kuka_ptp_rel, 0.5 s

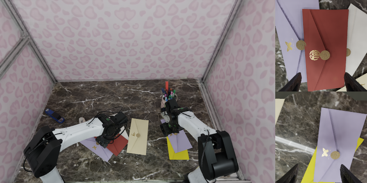R joints 12 89 56 -47 1 -10, 289 -246 70, 15 1 -99, 37 -93 4, 76. L joints -47 102 69 -55 -17 -98, 255 102 75, 23 17 -96, 77 -63 7, 76. Camera -106 -57 917, 63 -1 -78, -2 -100 0

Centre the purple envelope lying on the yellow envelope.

R: GRIP(77.3)
L: PTP_REL {A1 -0.11, A2 -0.06, A3 -0.10, A4 0.11, A5 -0.22, A6 -0.21}
L: GRIP(77.1)
